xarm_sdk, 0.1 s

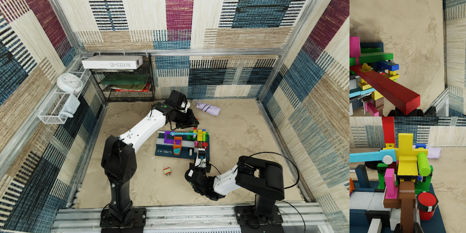R 268 -60 87, 98 -11 -16, -11 -99 2, 12. L 371 -37 214, 16 -72 -68, -10 -69 71, 17. Camera -109 69 863, 63 0 -78, -2 -100 -1
right.set_servo_cartesian([268.3, -60.5, 87.5, 172.5, -80.5, 1.1])
right.set_gripper_position(112)
left.set_servo_cartesian([371.3, -36.8, 214.1, 133.5, -10.8, 2.8])
left.set_gripper_position(166)

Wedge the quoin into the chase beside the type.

right.set_servo_cartesian([272.1, -60.9, 87.5, 172.1, -80.5, 1.7])
right.set_gripper_position(54)
left.set_servo_cartesian([371.3, -36.6, 214.1, 133.6, -10.9, 2.7])
left.set_gripper_position(116)
